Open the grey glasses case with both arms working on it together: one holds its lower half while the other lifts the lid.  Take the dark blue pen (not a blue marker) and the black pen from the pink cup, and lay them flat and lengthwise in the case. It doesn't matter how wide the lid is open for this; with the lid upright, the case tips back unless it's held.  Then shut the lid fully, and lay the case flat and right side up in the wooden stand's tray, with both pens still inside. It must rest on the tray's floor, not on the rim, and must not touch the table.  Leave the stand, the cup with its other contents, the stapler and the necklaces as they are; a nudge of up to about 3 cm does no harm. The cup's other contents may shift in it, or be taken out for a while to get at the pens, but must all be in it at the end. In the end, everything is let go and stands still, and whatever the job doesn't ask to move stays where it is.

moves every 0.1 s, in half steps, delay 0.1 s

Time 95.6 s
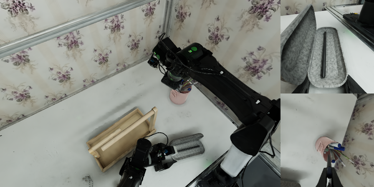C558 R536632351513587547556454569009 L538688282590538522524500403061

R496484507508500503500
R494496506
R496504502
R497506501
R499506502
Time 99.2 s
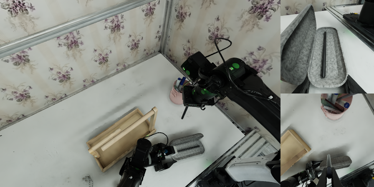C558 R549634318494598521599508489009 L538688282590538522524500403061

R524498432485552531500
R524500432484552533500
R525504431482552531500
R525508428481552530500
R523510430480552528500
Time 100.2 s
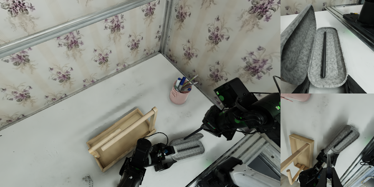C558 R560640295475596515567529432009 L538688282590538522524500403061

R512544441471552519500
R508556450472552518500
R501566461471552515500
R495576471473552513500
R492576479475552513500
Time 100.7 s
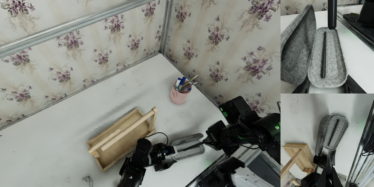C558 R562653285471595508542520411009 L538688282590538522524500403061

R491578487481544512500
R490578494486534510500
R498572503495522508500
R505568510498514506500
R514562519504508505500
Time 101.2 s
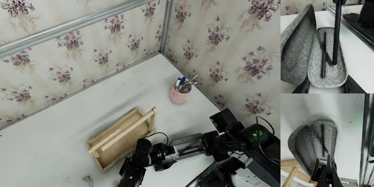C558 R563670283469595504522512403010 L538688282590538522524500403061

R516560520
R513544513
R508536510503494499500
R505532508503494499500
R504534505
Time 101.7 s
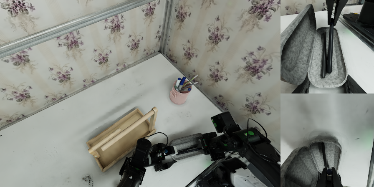C558 R565680286469595507520513403009 L538688282590538522524500403061

R503532502
R502526501
R502522501501498498500
R500520500
R501520498
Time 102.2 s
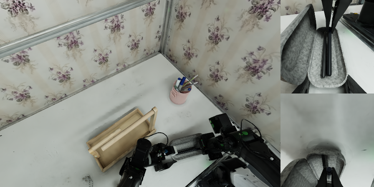C558 R565685287469595507521514403009 L538688282590538522524500403061

R503522499
R504518498
R505512496
R505506496
R504504493
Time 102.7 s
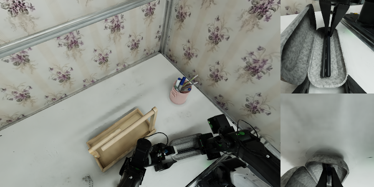C558 R565687288469595508521515403009 L538688282590538522524500403061

R504504493
R505504492
R504504493
R504504493
R504502493
R504502493
R503500495
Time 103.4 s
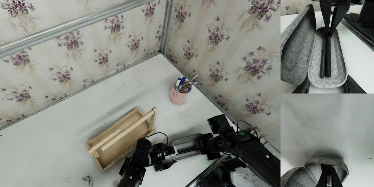C558 R565688287469595507521514403009 L538688282590538522524500403061

hold
hold
hold
hold
R498498503
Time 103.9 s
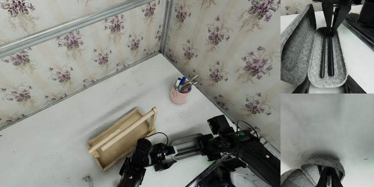C558 R566688286470595506522512403009 L538688282590538522524500403061

R498498503
R498498503
R498498503
R498498503
R498498503
R498498503
R498498503
R498498503
R498498503
R498498503
R498498503502500501514
R498498503502500501505
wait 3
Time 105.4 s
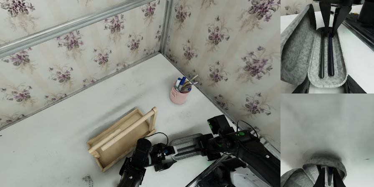C558 R566688287470595506522513403015 L538688282590538522523500403061

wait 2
R498468499
R498436499499498497500
R496420502496490491495
R495424497490480482495
R499442490482472472495
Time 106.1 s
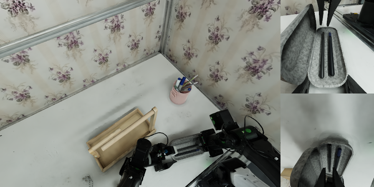C558 R563675291470595510527518405010 L538688282590538522523500403061

R505450489479470465500
R503456502483472468495
R500458514486474470495
R494474532491482477500
R490488539494488484500
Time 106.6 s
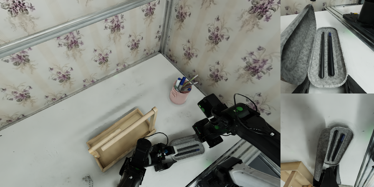C558 R560665295484599496544504410000 L538688282590538522523500403061

R489498536496494488500
R492500528498494492505
R494508525499496494500
R496516521500496496500
R497522519
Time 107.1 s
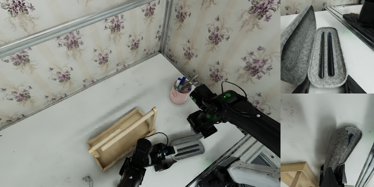C558 R557665301487599493546500411000 L538688282590538522523500403061

R498520518
R499518516
R500518514
R501520513
R501520513
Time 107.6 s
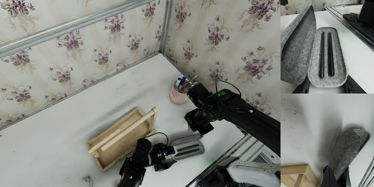C558 R555667304487599494546501411000 L538688282590538522523500403061

R502516508
R505512503
R507510500
R508510498499498494500
R508510498499498494500
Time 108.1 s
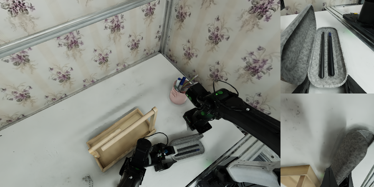C558 R555668305487599495547501412000 L538688282590538522523500403061

R508510498499498494500
R508510498
R507508497
R505506496
R502504497
hold
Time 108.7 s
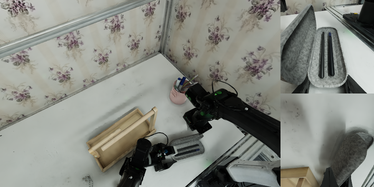C558 R556669305489599494547500412000 L538688282590538522523500403061

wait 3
R504514483
R506528468
R512522448
R508504443
R508502439505502503500
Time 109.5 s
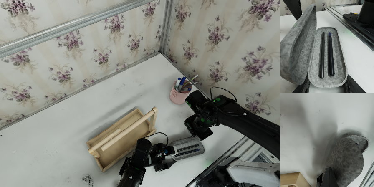C558 R558674298490599493549499413000 L538688282590538522523500403061

R510510440
R510514452498506499500
R506518464498506499500
R503518473499506502500
R502520478501506503500
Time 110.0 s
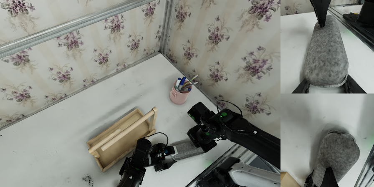C558 R560678288490599493549499413000 L538688282590538522523500403061

R499516483501506503500
R495510490
R493508496
R494510498502504504500
R494514498
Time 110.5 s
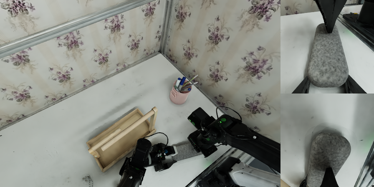C558 R561680286490599493548498412000 L538688282590538522523500403061

R495520497
R495520497
R497520493
R496518495
R496518495
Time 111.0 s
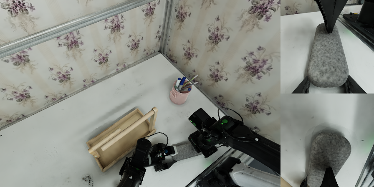C558 R561680286490599494548500412000 L538688282590538522523500403061

R496518495
R496518495
R496518495
R496518495
R496518495
R496518495500502500490 L500500500500500500530
R496518495 L500500500500500500530
R496518495 L500500500500500500519
R496518495
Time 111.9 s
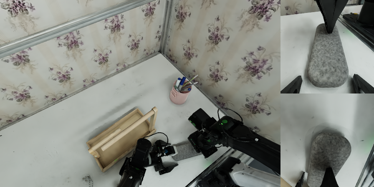C558 R561681286490599495548500412000 L538687282590538522523500403090

R496518495
R496518495
R497496498499504502520 L474496493
R498476499499504502520 L448490488
R498472503499518502540 L447470464499504502500
R503472499497530501534 L454448449497508501500
R500476504499530502522 L477444454500510500500
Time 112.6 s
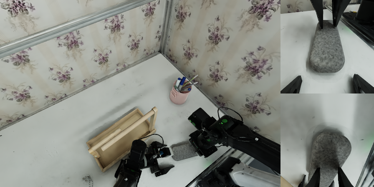C558 R561679286490599494545499411048 L531687278588541522526497403090

R498478506501536503540 L499428450508516495500
R499480509501538503536 L508420446510518495500
R498480511501540503519 L508418439509518494500
R499480509501532503500 L510428454512516493500
R497482508501522503500 L514436459512516493500
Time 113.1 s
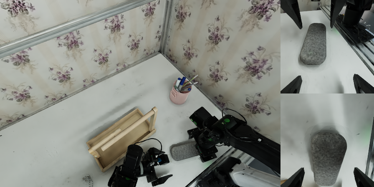C558 R561678287490599496528499404088 L529677270589542518522496402090

R497484505502514504500 L513448461509516494500
R497484505502510504500 L511450460507514493500
R495484504502508504500 L510446466510514492500
R495486504501506503500 L509448470510514492500
R496488502 L512450474510512492500
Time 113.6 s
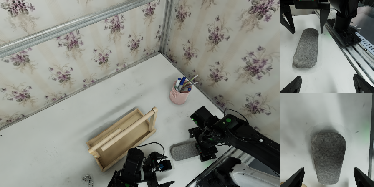C558 R561677287489599497523499403088 L530673265589542515519496402090

R497492501 L512454474510512492500
L510456473510512492500
L510456478510512492500
L508456479510512492500
L509460482512512493500
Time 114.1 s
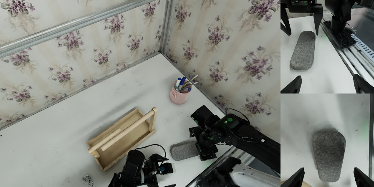C558 R561676287489599497522499402088 L530670262590542514517495402090

L510464485512510493500
L509468487512510493500
L509468489510510492500
L508468491512510493500
L508466491512510493500
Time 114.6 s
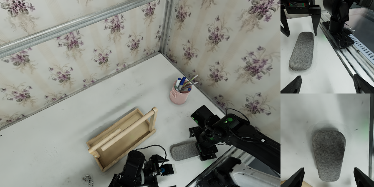C558 R561676287488599496522499402088 L530670261590542513516495401090

L507470493510508492500
L506478494506506494500
L504490498504504498500
hold
hold
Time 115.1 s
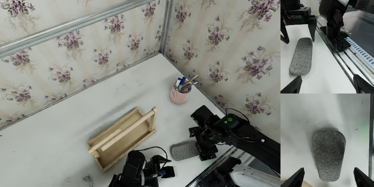C558 R561676287488599496522499402088 L531666260591539511512499401090

hold
hold
R503520502500500500495
R506534502500500500495
R507544500
R508546495
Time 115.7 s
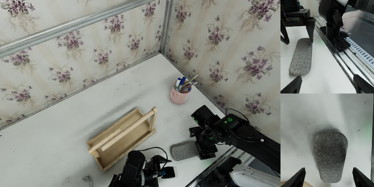C558 R561679288488599497520499402084 L531666260592539511512499401090

R503540499
R502534501
R500532500
R501530498
R502530497
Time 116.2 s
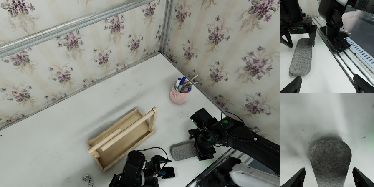C558 R562684288488599497520500402084 L531666260592539511512499401090

R503530495
R503526495
R503520495
R503514495
R504514493
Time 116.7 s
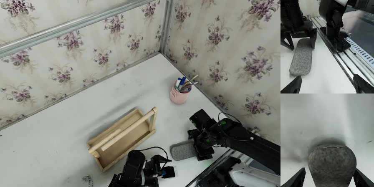C558 R561686289487599498520500402084 L531666260592539511512499401090

R504514490
R504514490
R505510492
R502506497
hold
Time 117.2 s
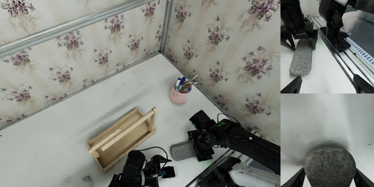C558 R562687288488599497521499402084 L531666260592539511512499401090

hold
hold
hold
R501500498500500500492
R501500498500500500492
R501500498500502500484
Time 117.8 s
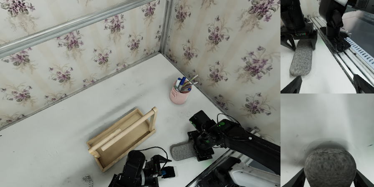C558 R562688288488599497522499402077 L531666260591539511512500401090

R500498500500502500484
R500498500502502501484
R500498500502502501484
R500498500500502500492
R499498502500500500492
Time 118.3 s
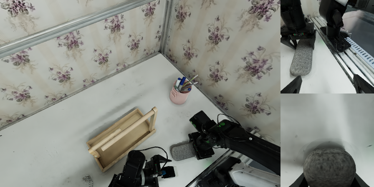C558 R562688287488599497522500402065 L531666260591539511512500401090

R499498502500500500492
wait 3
R498470503
R497442505
R481420533503494499490
R467416555503488499490
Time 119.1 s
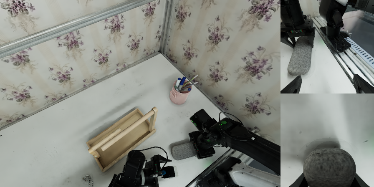C558 R560679291487599498522501402065 L531666260591539511512500401090

R462422571499484497490
R462428578499478497490
R468428584501476498490
R475428588501476498490
R481438583501478498490
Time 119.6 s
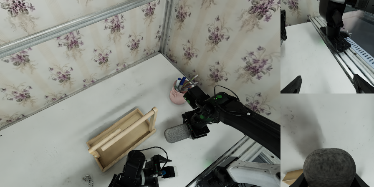C558 R552666308487599499530503405065 L531666260591539511512500401090

R484450573499478497490
R487460558499480497490
R482464558498480496490
R477466562499480497490
R476468563499482497490
